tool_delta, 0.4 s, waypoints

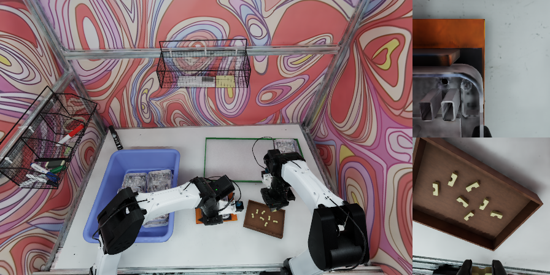R 232 766 325, 3 99 -16, 99 0 17, 16. L 16 827 315, 19 98 2, 8 1 -100, 2. Camera 873, -2 75 66, 100 3 0

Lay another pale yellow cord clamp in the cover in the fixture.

R500500500500500500496 L496494517500497501515
